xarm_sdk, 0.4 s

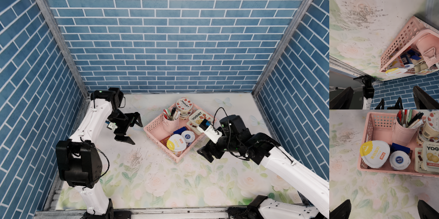R 248 -116 205, 44 45 -78, 75 -66 4, 92. L 311 187 192, -8 -50 -86, 94 -33 11, 89. Camera -115 77 874, 64 -2 -77, -2 -100 1
right.set_servo_cartesian([248.1, -115.8, 204.9, 177.4, -38.7, 50.0])
right.set_gripper_position(848)
left.set_servo_cartesian([310.9, 186.9, 192.2, 172.7, 29.9, 67.0])
left.set_gripper_position(821)

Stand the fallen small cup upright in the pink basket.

right.set_servo_cartesian([225.3, -148.1, 202.0, 178.8, -35.6, 44.7])
right.set_gripper_position(850)
left.set_servo_cartesian([310.7, 186.9, 192.3, 172.7, 29.9, 67.0])
left.set_gripper_position(823)
